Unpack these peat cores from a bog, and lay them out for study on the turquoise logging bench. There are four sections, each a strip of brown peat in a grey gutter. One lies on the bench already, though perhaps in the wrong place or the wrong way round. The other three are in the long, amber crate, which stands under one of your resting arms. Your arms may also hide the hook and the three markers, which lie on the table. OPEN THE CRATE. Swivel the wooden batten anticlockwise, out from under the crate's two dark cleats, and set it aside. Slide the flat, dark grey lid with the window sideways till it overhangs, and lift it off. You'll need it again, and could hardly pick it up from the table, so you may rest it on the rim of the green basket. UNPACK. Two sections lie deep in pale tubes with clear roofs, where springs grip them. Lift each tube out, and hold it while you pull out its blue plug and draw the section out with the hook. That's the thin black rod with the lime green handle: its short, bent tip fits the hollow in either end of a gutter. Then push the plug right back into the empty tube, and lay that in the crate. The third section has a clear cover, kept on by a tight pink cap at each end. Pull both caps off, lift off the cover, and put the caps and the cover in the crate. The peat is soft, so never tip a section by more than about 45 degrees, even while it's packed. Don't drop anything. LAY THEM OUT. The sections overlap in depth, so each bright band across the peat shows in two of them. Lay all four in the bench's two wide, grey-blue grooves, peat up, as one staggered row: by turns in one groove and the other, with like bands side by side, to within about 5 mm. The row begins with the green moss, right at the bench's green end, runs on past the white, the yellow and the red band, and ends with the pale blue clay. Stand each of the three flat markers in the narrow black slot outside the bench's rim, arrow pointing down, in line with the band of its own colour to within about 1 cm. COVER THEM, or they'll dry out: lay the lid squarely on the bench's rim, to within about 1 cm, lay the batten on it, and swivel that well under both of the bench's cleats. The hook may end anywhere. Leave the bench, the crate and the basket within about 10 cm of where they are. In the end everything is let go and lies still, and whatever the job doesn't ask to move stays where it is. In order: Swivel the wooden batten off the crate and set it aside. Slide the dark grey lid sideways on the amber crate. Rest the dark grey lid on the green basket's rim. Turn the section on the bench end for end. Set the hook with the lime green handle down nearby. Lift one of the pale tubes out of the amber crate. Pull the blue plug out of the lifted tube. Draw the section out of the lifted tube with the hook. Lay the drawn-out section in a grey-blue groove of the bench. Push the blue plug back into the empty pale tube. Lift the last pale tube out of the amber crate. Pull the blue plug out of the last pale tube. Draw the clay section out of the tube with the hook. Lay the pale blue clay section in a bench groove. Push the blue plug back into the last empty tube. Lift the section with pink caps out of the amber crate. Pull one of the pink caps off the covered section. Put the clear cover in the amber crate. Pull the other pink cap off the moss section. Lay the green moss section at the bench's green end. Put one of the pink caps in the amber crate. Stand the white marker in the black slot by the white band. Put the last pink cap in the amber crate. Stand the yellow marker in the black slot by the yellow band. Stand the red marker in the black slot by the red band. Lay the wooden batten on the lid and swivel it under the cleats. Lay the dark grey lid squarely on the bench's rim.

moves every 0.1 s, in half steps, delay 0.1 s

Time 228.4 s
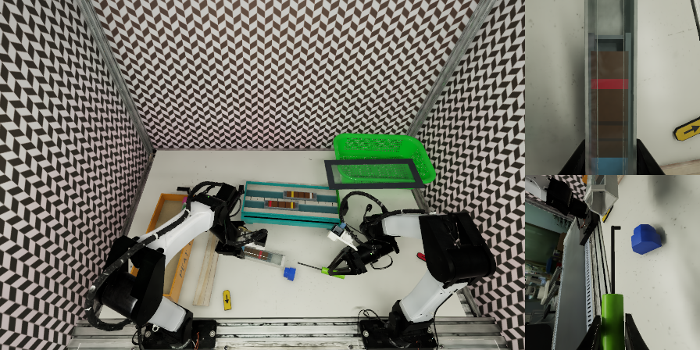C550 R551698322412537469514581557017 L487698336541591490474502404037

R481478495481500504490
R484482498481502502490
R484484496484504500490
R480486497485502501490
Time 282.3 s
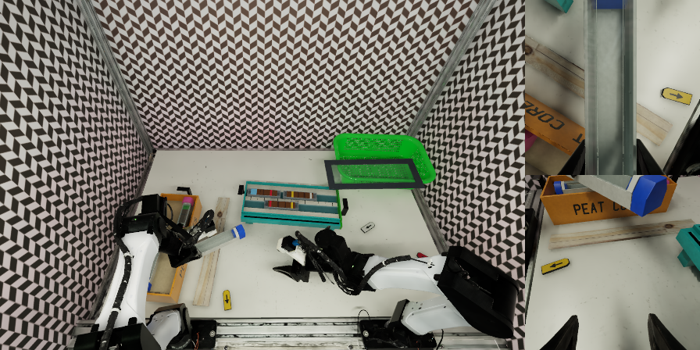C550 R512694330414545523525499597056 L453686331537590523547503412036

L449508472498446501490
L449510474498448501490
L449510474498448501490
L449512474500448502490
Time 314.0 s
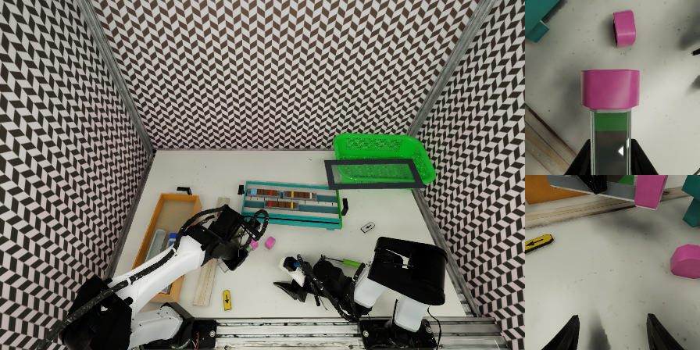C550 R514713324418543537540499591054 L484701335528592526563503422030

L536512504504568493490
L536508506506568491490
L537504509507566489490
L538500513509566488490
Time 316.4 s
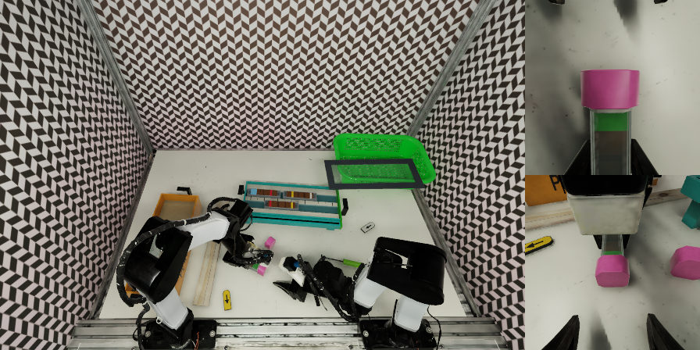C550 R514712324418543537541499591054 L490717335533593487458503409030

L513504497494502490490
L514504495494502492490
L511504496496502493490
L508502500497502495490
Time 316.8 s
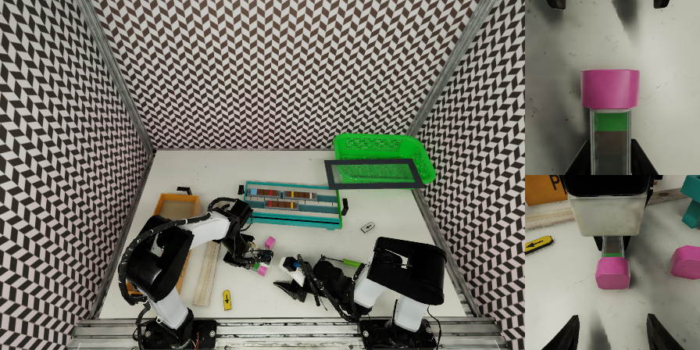C550 R514713324418543537541499591054 L491717334535593486458502409030

L506500501
hold
hold
L501498504
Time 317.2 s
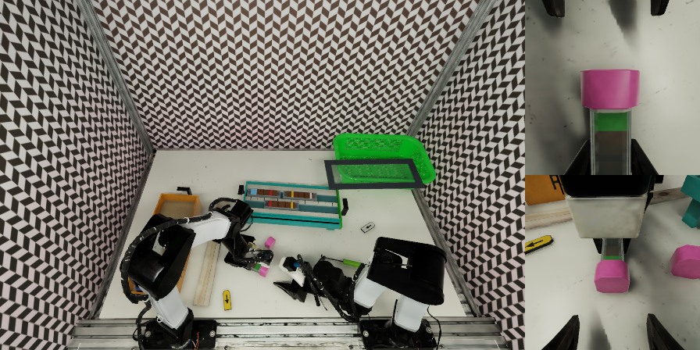C550 R514713324418543537541499591054 L492718334537592484457502410030

L501498504
L501498504
L501498504
L501498504
L501498504
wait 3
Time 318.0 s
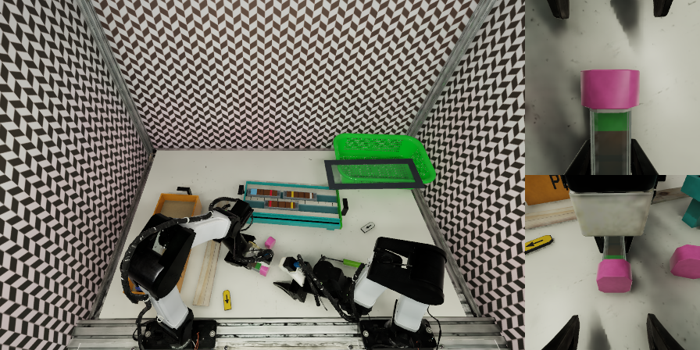C550 R514713324418543537541499591054 L492718335537592485457502410030

hold
L498500500500500500514
L498500500500500500513
L498500500500500500510
hold
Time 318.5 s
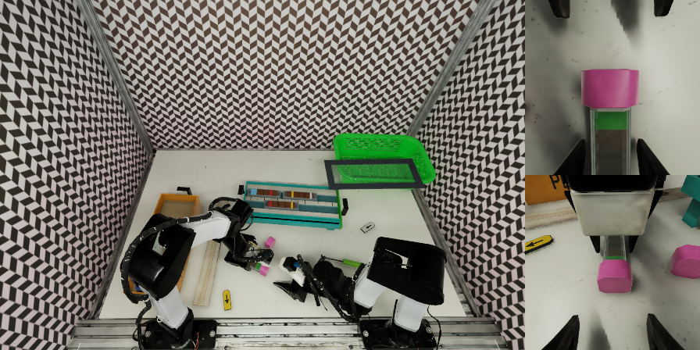C550 R514713324418543537541499591054 L492718335537592485457502410041

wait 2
R488502506 L491496502497500493500
R477504511 L485492505494500488500
R461506518 L476488507489500479500
R454500522 L477484503486504474500
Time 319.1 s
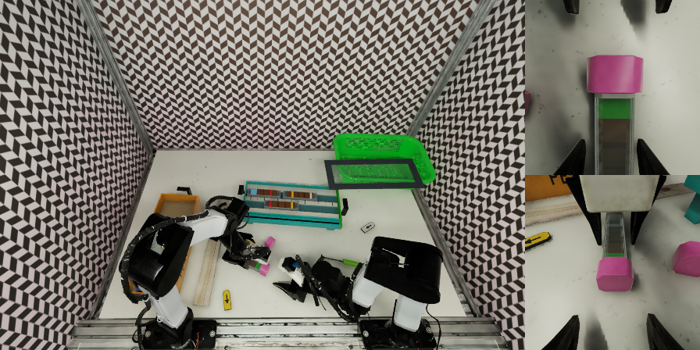C550 R513714325418545537541500591054 L490717336540590485459503409041

R461496520 L484486496487506476500
R469498517 L489486493487508476500
R474498514 L492486490487508476500
R476498513 L492486492487506478500
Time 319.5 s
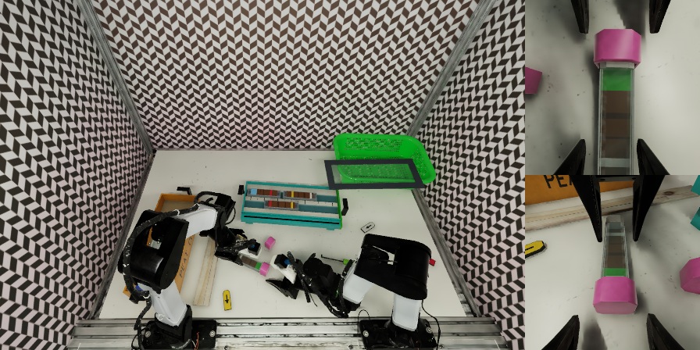C550 R507715327418544536540499591054 L486716339549585481459503409041

R478496513 L490486491488506481500
R481494510 L497488487489506485500
R481496512 L501494486491506488500
R479496511 L504502484492504492500
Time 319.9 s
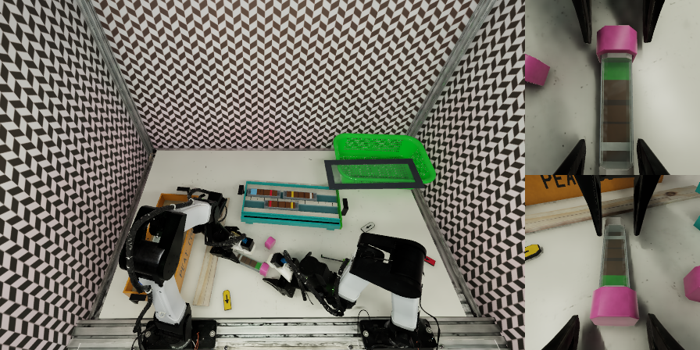C550 R505716328418544536540500591054 L484714340555580478458504409041

R476498513 L503504486493502494500
R481496510 L503502488493502494500
R488494507 L503502488495500497500
R490494506 L503502488495500497500
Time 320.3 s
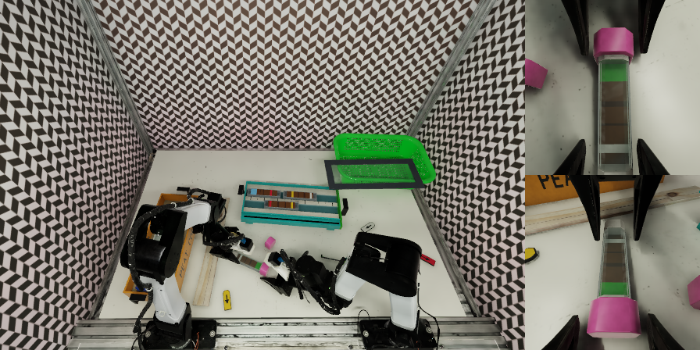C550 R503716329418544536540500591054 L484715339557579476457504410041

R490492506 L503500488495500497500
R490492506 L503500488495500497500
R490492506 L501502488
R492492506 L500502490
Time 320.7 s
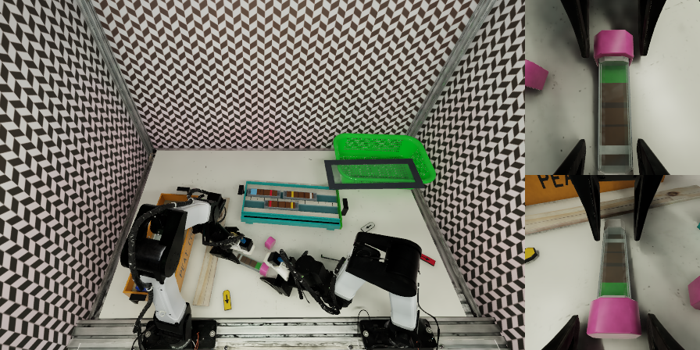C550 R503716329418544536540500591054 L484714339558578476457504410041

R495496503 L498504489
L498504489
L498502491
L497502495
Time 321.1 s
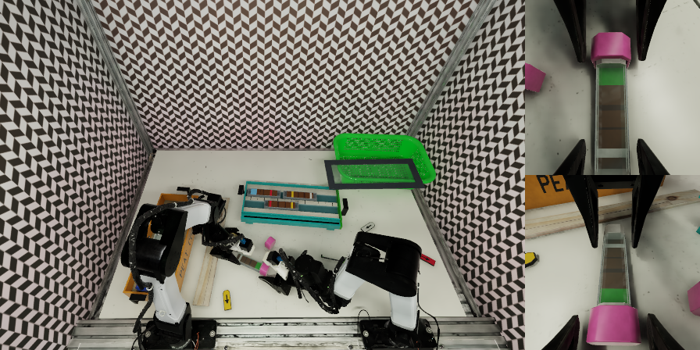C550 R502715330418543537540499591054 L484715338558577475457503410041

hold
hold
hold
hold
R500498500500502500470 L500500500500500502472
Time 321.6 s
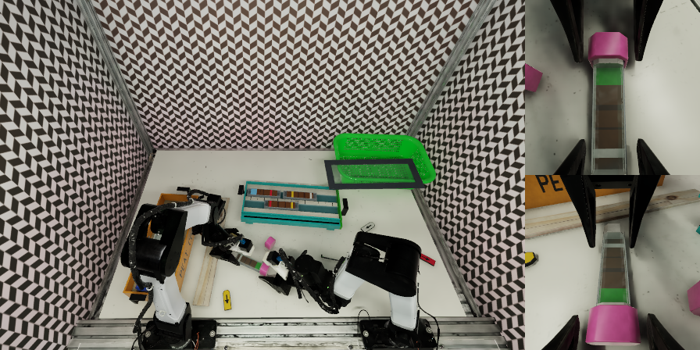C550 R502716330418544537541499591054 L484715338558577474457502410041

R500498500500502500470 L500500500500500502472
R500498502498500500483 L500500500500500500485
R500498502498500500489 L500500500500500500488
R500498500498500500489 L500500500500500500488
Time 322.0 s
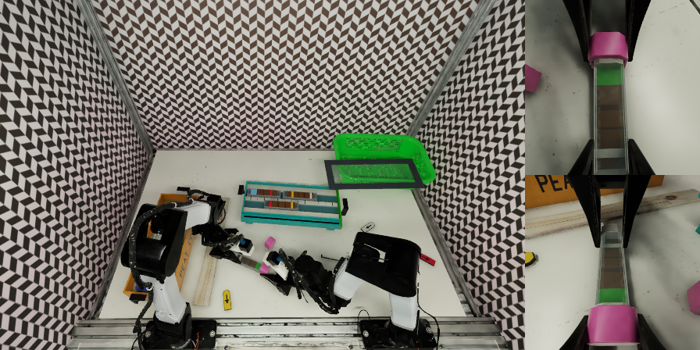C550 R502716330418544537541499591035 L484715338558577474457502410027

R500498500498500500489 L502500500500500500488
hold
hold
hold
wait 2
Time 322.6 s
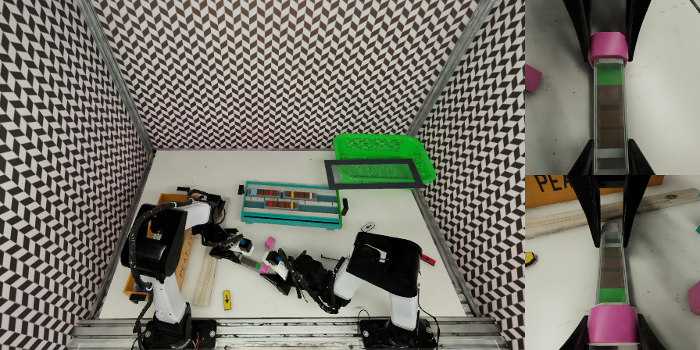C550 R502716330418544537541499591035 L484715338558577474457502410027

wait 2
R509508498499500498490 L495502505503500503490
R515516495497500495490 L489506510505500505490
R523522491496500491490 L487508513506500508490
R528526486496500491490 L484510515506500510490
R533530483494500488490 L484510515507500512490
R535534482494500488490 L482510516507500512490
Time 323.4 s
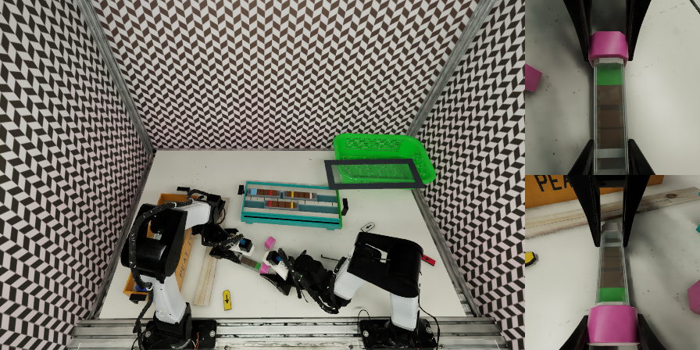C550 R503716330418544537541500591035 L484715338558577474457502410027

R537536482495500486490 L479512518509500512490
R539538482493500484490 L479512520509500514490
R541540481493500484490 L477514521511500515490
R541544481494500482490 L474514523511498515490
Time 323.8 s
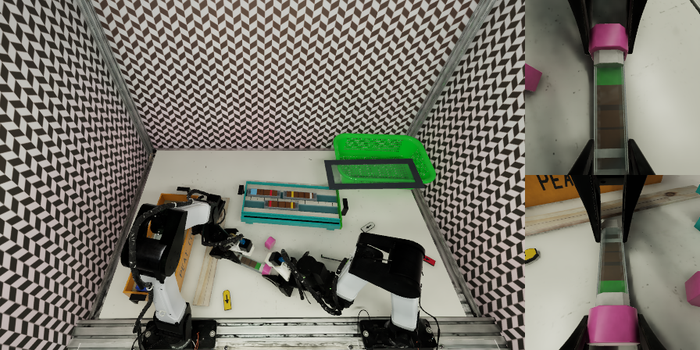C550 R504716329419545537541500591035 L484715338558577474457502410027

R537544482494500482490 L476514523511498515490
R534544485493500484490 L476514523511498515490
R532544485493500484490 L477514521511500515490
R530544484493500484490 L477514521511500515490
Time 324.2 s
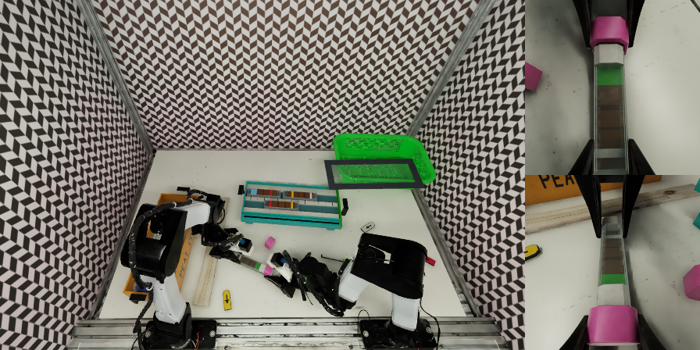C550 R506716328419545537541500591035 L484715338558577474458502410027

R530544486493498484490 L477514521511500515490
R530544486493500484490 L478514522511500515490
R527542488493500484490 L479512520511500515490
R521538489493498484490 L479514520511500515490
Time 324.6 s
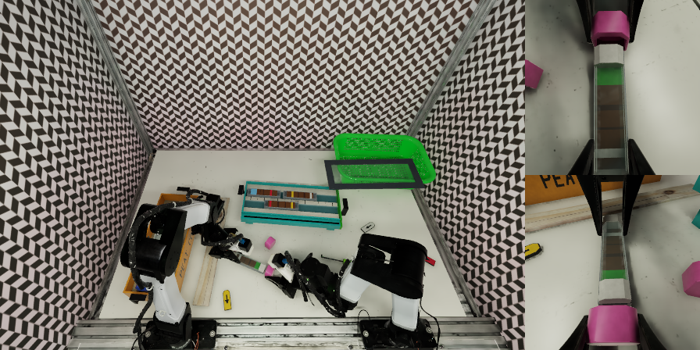C550 R507716328418544537541500591035 L483715338558577475458502409027

R519538490493498484490 L479514520511500515490
R519538490493498484490 L479514520511500515490
R519530490496500489490 L489504512506502508490
R521522490497500493490 L497494505501502502490
R523506491502500500490 L497478503500502500490
R520492492506500508490 L500462500
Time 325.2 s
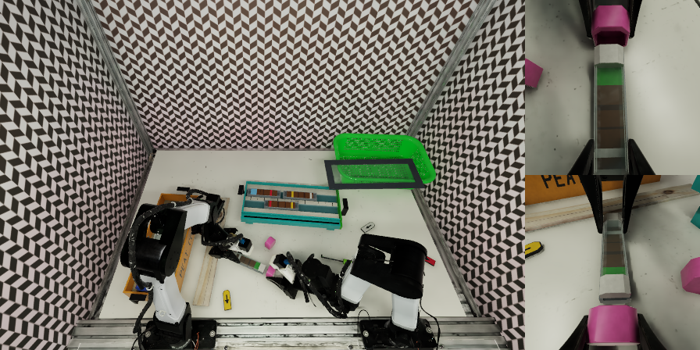C550 R508716327418544537541500591035 L483715338557578475458502409026

R514492495506500508520 L498444501500494498490
R504492499505500505520 L495432505503488497490
R500474502505500505514 L485424511503472497490
R497450503506500508500 L479424518503460497490
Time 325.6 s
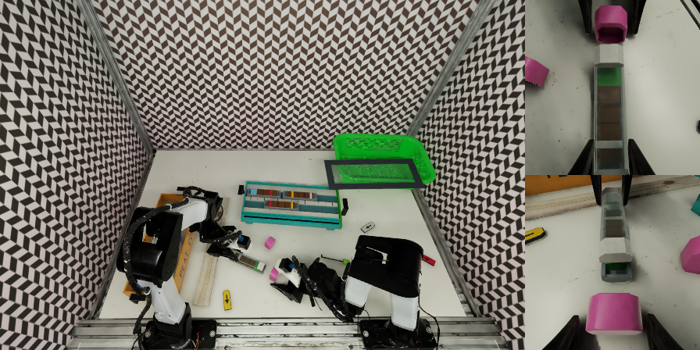C550 R512718325418545537541500591053 L482710338558578476461501408026

R495426505503500503500 L475428521501450496490
R486404509502500500500 L473434518499448496490
R458394521498500489500 L470442514495446495490
R438406529491498475500 L468448513495446495490
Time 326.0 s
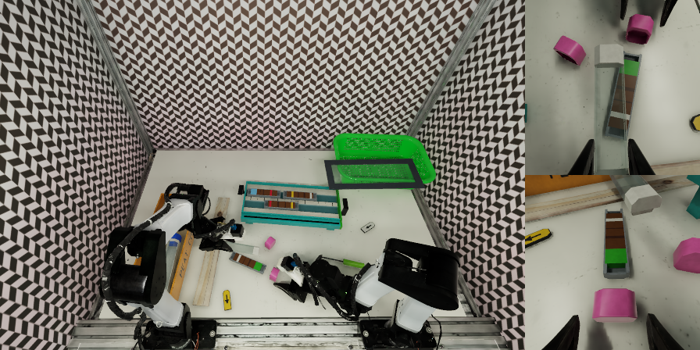C550 R513711324421549536541500591053 L476700343560579493483505401026

R428436535486498462495 L467450517496444493490
R435464532480498452495 L465452518497444493490
R440488527479498448500 L464454522499446494490
R438500527479498448500 L461458526501446494490
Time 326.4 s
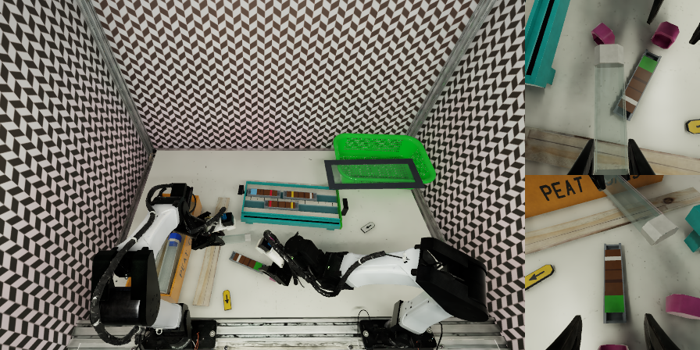C550 R501700331430564531541501591049 L469694345560579509512502401026

R439510525481498450500 L458462531501446494490
R437514522484496453500 L455464533503446497490
R454522514489496467500 L453468536504446499490
R467528509494496480500 L448468537506444499490
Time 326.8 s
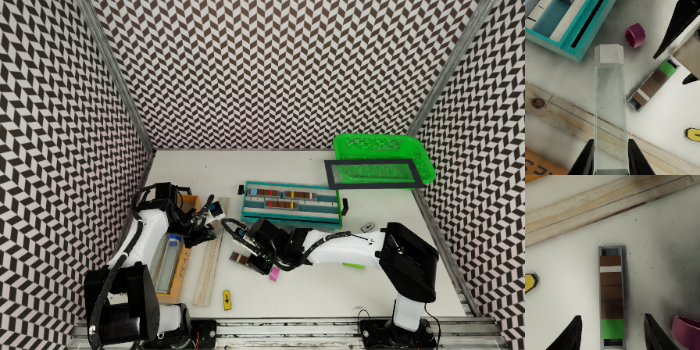C550 R491706336452585521542502591049 L462690348557579523539499408026

R483512502499496494500 L446472539506444501490
R473486508505496505500 L443474540508444502490
R459462515511496515500 L443476542508444502490
R453452518512496519500 L441476544510442502490
